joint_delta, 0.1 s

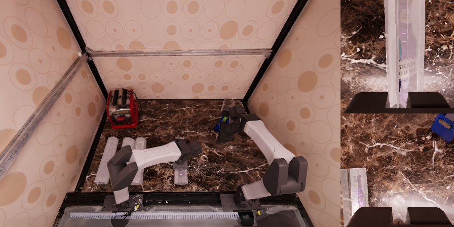R joints 6 85 72 -59 -19 14, 271 -212 144, 25 35 -90, -4 -93 -37, 0. L joints -64 103 78 -61 -12 -61, 141 12 73, 22 3 -97, -3 -100 -3, 3. Camera -125 62 876, 64 -1 -77, -1 -100 0

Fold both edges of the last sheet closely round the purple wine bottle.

R500500500500500500501 L501502511507490496497
